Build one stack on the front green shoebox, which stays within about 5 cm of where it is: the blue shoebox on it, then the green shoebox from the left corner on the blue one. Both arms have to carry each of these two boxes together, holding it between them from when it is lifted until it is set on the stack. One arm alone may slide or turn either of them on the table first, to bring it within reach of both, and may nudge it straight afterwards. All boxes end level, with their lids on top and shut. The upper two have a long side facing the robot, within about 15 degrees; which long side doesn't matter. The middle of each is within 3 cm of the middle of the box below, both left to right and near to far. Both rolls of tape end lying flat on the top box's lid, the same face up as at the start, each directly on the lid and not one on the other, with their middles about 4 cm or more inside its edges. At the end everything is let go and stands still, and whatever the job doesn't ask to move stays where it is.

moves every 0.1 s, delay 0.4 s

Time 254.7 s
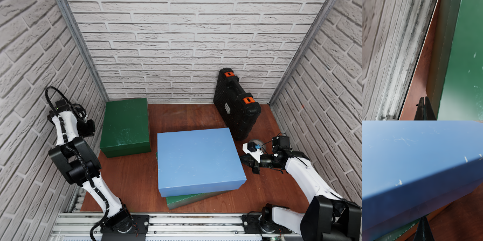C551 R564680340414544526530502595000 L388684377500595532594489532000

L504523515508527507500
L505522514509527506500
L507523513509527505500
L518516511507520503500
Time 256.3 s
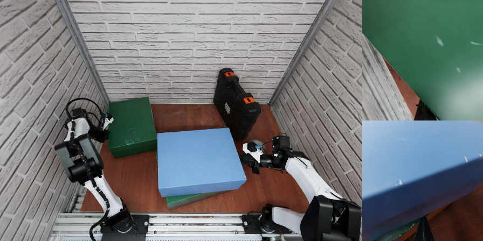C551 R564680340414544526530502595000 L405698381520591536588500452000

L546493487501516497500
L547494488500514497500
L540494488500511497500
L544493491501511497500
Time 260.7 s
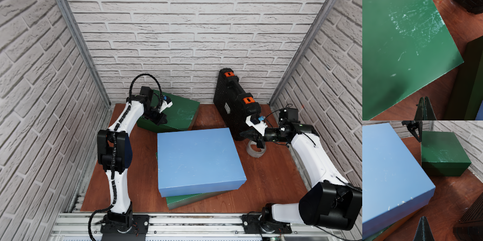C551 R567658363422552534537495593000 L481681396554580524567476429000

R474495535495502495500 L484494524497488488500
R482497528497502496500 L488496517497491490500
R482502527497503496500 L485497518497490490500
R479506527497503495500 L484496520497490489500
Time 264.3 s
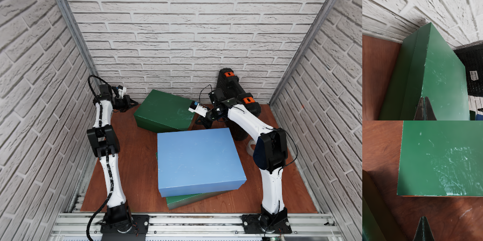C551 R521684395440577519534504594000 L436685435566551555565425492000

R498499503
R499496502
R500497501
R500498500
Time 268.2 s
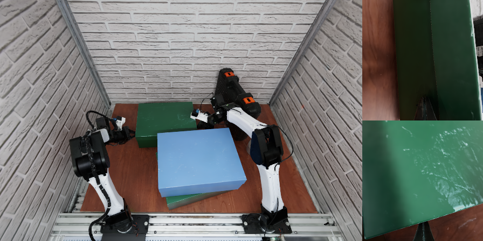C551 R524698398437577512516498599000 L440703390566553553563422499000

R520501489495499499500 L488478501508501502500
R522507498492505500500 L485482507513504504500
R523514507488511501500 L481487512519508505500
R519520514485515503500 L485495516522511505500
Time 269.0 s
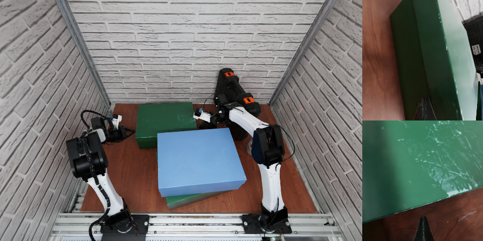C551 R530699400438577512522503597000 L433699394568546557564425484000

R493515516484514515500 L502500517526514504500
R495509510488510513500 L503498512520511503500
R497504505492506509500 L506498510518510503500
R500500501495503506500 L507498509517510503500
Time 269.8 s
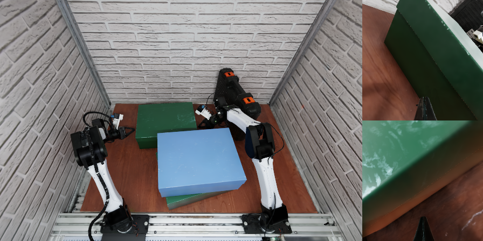C551 R528710409430571511543529585000 L431707403578530555560441447000

R502504498 L510499506511507501500
R501503498 L511501506510507501500
R500502498 L511501506510507501500
L509498504509506501500
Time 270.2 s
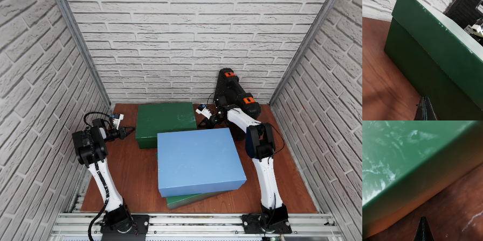C551 R528709409428569510543532585000 L431709405580526554559448438000

L507496502507504500500
L507494500504503500500
L506495500503503500500
L507496499502503500500
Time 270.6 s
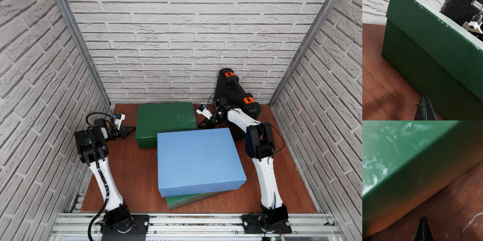C551 R529710409428568509542533584000 L433711407582523552556453432000

L507496499
L506497499
L504498499
L501498500
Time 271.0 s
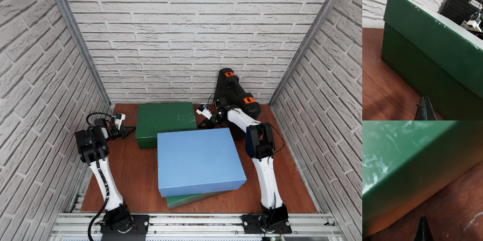C551 R529710409428569509542534584000 L433710407583522552556456429000

L500499500
hold
hold
hold
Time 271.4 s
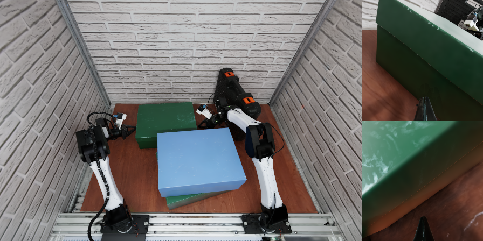C551 R529710409428569509542534584000 L434710407584521550554457428000

R503496500496507497500 L495500502502498505500
R505492500492514494500 L490500504504496510500
R503491500488518497500 L492500506506496516500
R501488500486520501500 L495499508507495520500
R497491500486519508500 L496496507507496517500
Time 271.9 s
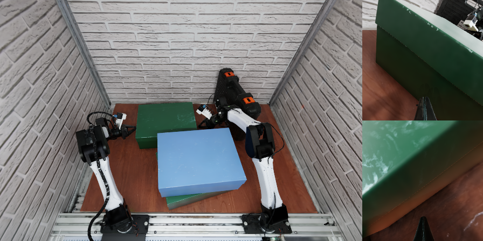C551 R529710409428569509543534584000 L434709407584521550554457428000

R494495501487517513500 L498492505506497513500
R486489502493512512500 L503490505505498509500
R480481504499507509500 L509491504503498507500
R478475504503502507500 L512491502503499505500
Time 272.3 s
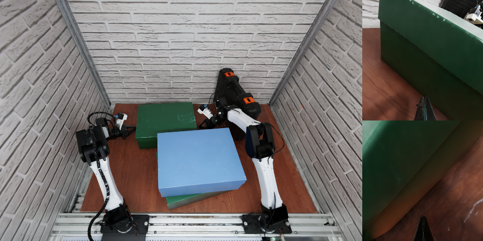C551 R530713409431571510557546568000 L434712408580529552560465428000

R478475500504499506500 L512489502502499503500
R475474497505496507500 L513487501502500501500
R473472497506495508500 L514485499502501500500
R471469496507494509500 L520485496501504498500
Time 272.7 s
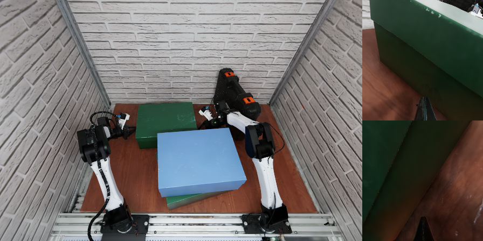C551 R528715409427568511561556557000 L437713408580531552560469427000

R469467496508493510500 L526484494501506497500
R470453498509493510500 L525469495502506496500
R470438499511492511500 L525454496504507496500
R472420497511492511500 L527435495504507496500
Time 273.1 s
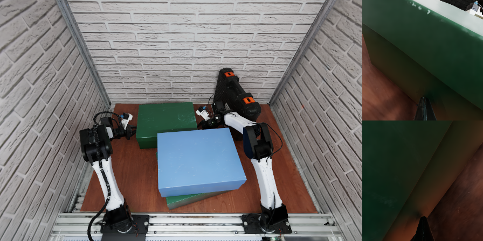C551 R523714407425565509557558557000 L439713408580531551560468426000

R472425496511492511500 L527441495504507496500
R472434493510492511500 L527453495503507496500
R474425490509492511500 L529450494502507496500
R474432490509492511500 L529461493500507495500
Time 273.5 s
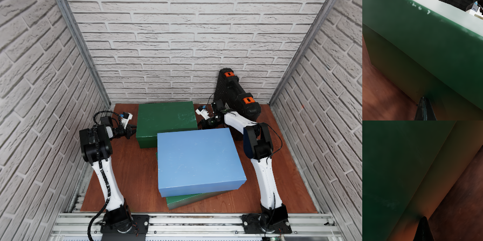C551 R523711408425565510558558557000 L439708408580530552560468426000

R473434491510492511500 L528464493501507496500
R475421489510492513500 L530447494503508496500
R474426489510492513500 L530453494502508496500
R473429490510492513500 L529458494503508496500
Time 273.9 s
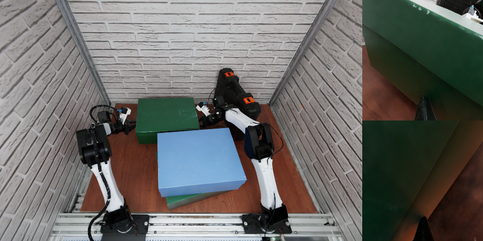C551 R523704409425565510558559557000 L440699408580530552560469426000

R475416488510491514500 L531445493503508496500
R474423488510491514500 L530455492502507496500
R473430487510491514500 L529459492502507496500
R475424482508491515500 L531445490503508496500
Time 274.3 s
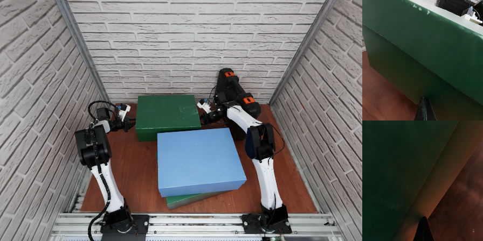C551 R524698409425565511558559556000 L440692409580529552560470425000

R473431481507490515500 L530453491502507496500
R472433482508490514500 L529458492503507497500
R474420481508490516500 L531445490503508497500
R473426480508490516500 L530453490502508497500
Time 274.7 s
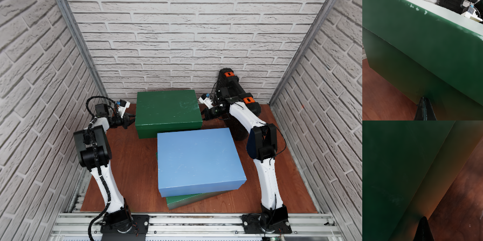C551 R525691410424564512558558556000 L441686409580529552559469426000

R473430481508490516500 L529458491503507497500
R475423478507490517500 L533447486503507497500
R474430478507490516500 L532455487502507496500
R473434479508490516500 L531460488503508497500
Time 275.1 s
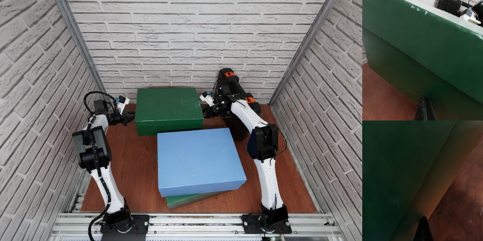C551 R526683410423562513558560556000 L442678409581529551559469425000

R475428476507490517500 L533447487503508497500
R474433475506490516500 L532453487503508497500
R473435476507489515500 L531458487503508497500
R478423474507490517500 L535446483503508497500
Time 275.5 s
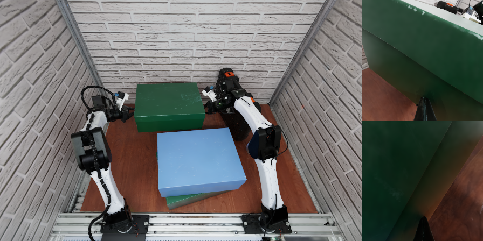C551 R527676410421560515557561555000 L443671409581529552559469425000

R477429473507490517500 L533453484503507497500
R475438475507489516500 L533458485503507497500
R479429471506490517500 L535446482504507497500
R477434472506489516500 L533453484503507498500
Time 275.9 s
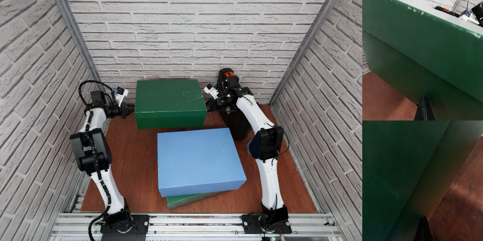C551 R528670410420558515556564553000 L444665408581529551558469425000

R476438473507489515500 L532458485504507498500
R483429467507490517500 L537448477504508498500
R481439467506490515500 L535456478503507497500
R488425461506490517500 L541441472503508498500
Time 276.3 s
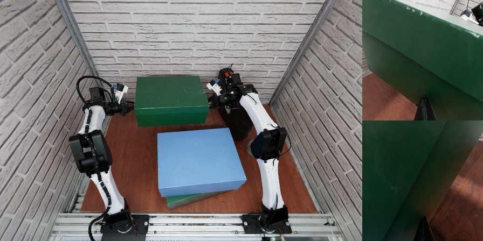C551 R530662409417554516554567552000 L446657408581529551558468425000

R485429465508490516500 L537448475504507498500
R481440467508489515500 L533457479504507498500
R483444459507489515500 L535462470503507497500
R487445451506489515500 L537463462503507497500
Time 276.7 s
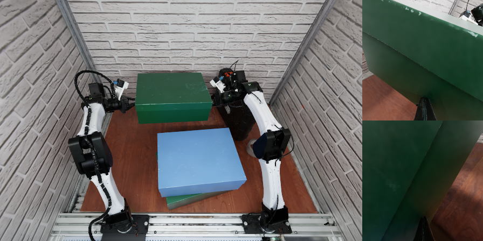C551 R532655407416551518552569550000 L449650405581529551558468425000

R492441447508489516500 L541460454503507497500
R489438458512489515500 L538464461504508497500
R489441455514489515500 L536470459504508498500
R490450450512489515500 L535480455502507497500
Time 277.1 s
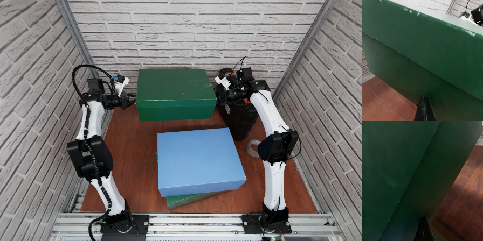C551 R535651402414548517550573546000 L452643402581529551558469425000

R493457442510489514500 L536486449500507497500
R496454440511489514500 L536483445502507497500
R496453440513489514500 L535479445504507498500
R496457440513488514500 L533483445504506498500
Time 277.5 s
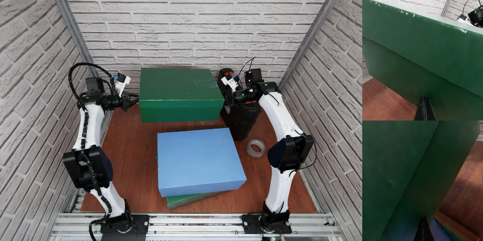C551 R540645393413545518548575546000 L457636392582528550557470424000

R497463440513488513500 L532487445504507498500
R497466441512488512500 L531490445503507497500
R496469443512488512500 L530491448503507497500
R497471441511488512500 L530492448503507497500
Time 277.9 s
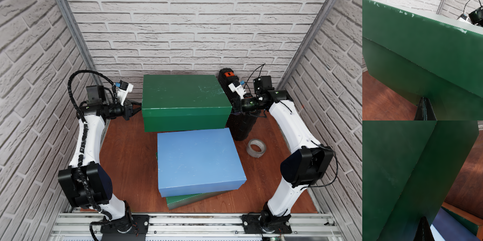C551 R546641380412543520547576544000 L462635378582528550557469424000

R498474438509488512500 L530492448503507497500
R495475443508488512500 L528493454503507497500
R495476442507488512500 L527494453503508496500
R496478440506488513500 L527497452503508496500
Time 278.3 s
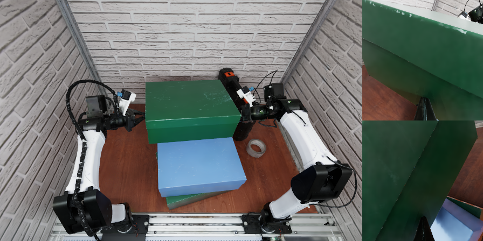C551 R551640368412541522547575547000 L467635364582529550557470424000

R493479447506488513500 L524497460502508496500
R493481447506489514500 L524497459503508496500
R493482446505489514500 L523499459503508496500
R494486445504490515500 L524506456502508496500
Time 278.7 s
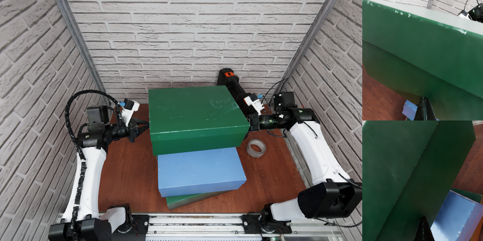C551 R556640357412541523547574547000 L472636353582529550557470423000

R494486446504490515500 L523505456503508497500
R491490450504490515500 L520505463503507497500
R489491455504491516500 L518508470503507496500
R485493463504491516500 L514511480503507496500
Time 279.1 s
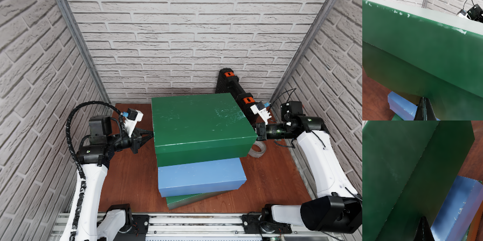C551 R560642348412542524548574547000 L477638342583529548556470423000

R483492470504492517500 L511511487504506496500
R481488476504492516500 L510506492504506496500
R482486480504492516500 L510504491504507496500
R486485484504494513500 L505500495504504498500
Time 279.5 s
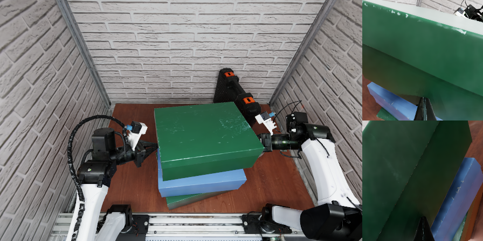C551 R563648340413543523548573548000 L480643333583529548555470422000

R489488486503495510500 L501501498503501500500
R489487486502496510500 L501498498503501500500
R492489488502497509500 L497500502503498501500
R494491489501498508500 L494500505504496502500
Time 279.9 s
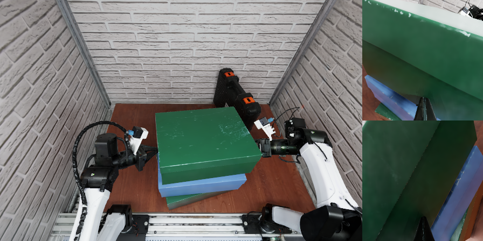C551 R563651339412542522547573550000 L479648334582530549557469424000

R496493490501498506500 L491500507504495503500
R496495491501498505500 L492500507504495502500
R499497492501499503500 L491500506504495502500
R502499494 L490500506504495502500
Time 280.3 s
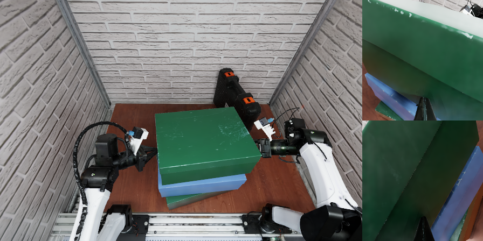C551 R563650338411541522546573551000 L479648334581531549558469424000

R504500495 L488500506504495503500
R505500495 L488501505503495503500
R504499495502499501500 L488501505503496503500
R502496494 L492499504503497502500
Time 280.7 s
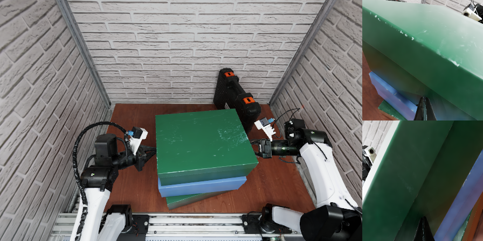C551 R563650338410539521544573552000 L477649335580532551560471425000

R499495494503499501500 L494497503504498502500
R498495494 L497495501504498501500
R498495494 L497495502504498501500
R498495494 L497495502504498501500
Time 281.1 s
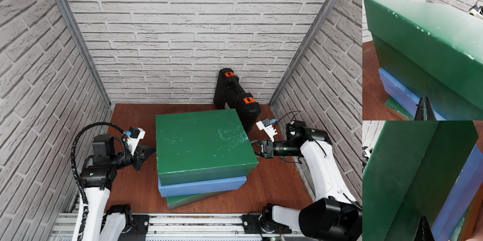C551 R565651338410539521544574551000 L475650336577533554563471428000

R498495494 L497495502504498501500
R498496495 L497495502504498501500
R499496496 L497495502503498501500
R499497497 L498496502503499501500
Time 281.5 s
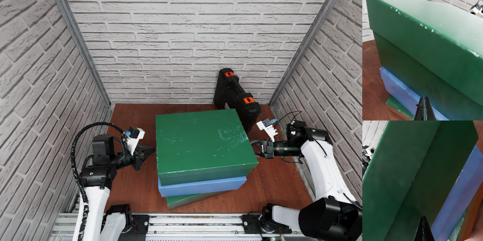C551 R565651338410539521544574551000 L475650336578533553562471427000

R500499498 L498497502
L499498502
L499498501
hold
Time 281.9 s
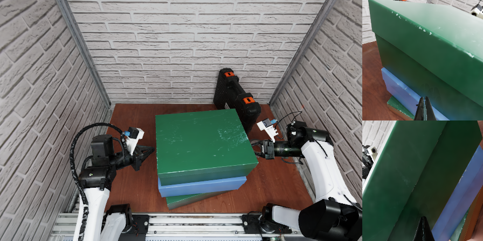C551 R564650337410538521543573553000 L474650336577533555563473427000

hold
hold
hold
hold
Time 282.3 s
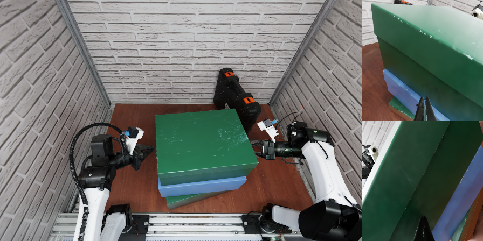C551 R564649337410537522543573553000 L474649336577532555563474427000

R507508508502501497500 L492501501499493500500
R515514517504502494500 L484501501499486500500
R523522525506502491500 L481502501499483500500
R527529532508501488500 L482504501498483499500
R529531533510500486500 L483510502495484498500
R530531533511499485500 L482514505493484497500
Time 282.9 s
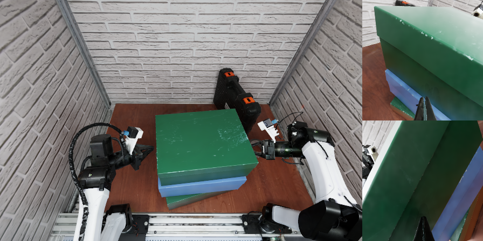C551 R566650338410538523544572553000 L472648337574532560567476430000

R531530533512499484500 L482514504494484497500
R531530534512499484500 L482512503495484497500
R524522526510499487500 L487512503495488498500
R525522526510499487540 L492511503495492498500
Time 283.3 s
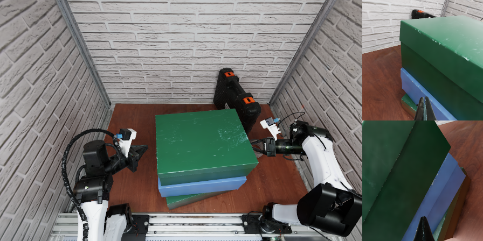C551 R573658346414543527550566555000 L467646336563530572578479441000

R528524527510499486540 L496512503495496498500
R533528531511499485530 L498511502496498498500
R526524525508499488505 L499511501496499498500
R527523525509499487500 L500510501496499498500
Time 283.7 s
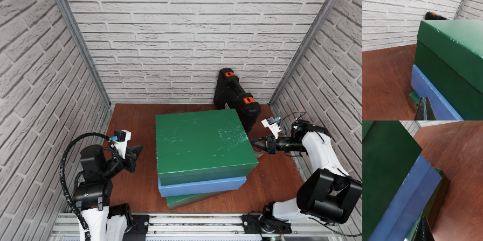C551 R580665353418548531556557560014 L463646337553531579584478451000

R529523526509499487500 L500508501497499498500
R535527530510499486500 L500505501
R528523525508499488500 L500503500
R528524525508499487500 L500500500
